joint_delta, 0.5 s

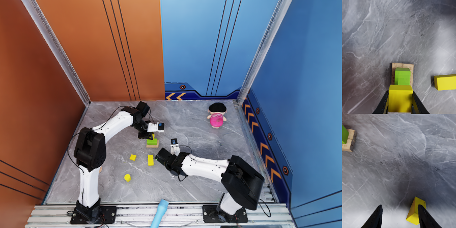R joints 56 90 51 -33 31 46, 247 -91 76, 58 -6 -81, 6 -99 12, 53. L joints -26 121 100 -56 18 63, 385 57 91, 4 -36 -93, -100 2 -5, 30. Camera -129 -65 899, 65 0 -76, -1 -100 -1

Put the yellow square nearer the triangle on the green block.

R563506461384596900501 L487531519504499496489
